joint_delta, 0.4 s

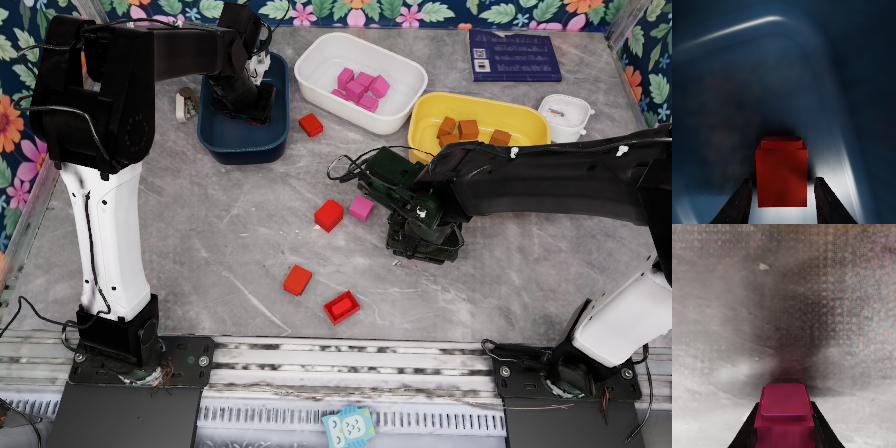R joints 54 94 51 -43 9 66, 185 -102 26, 15 -5 -99, -21 -98 2, 31. L joints -13 122 86 -33 0 -1, 466 195 22, 33 -7 -94, -23 -97 0, 46. Camera -133 20 693, 48 2 -88, 3 -100 0

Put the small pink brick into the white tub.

R400483705343452274489 L500500500500500500501
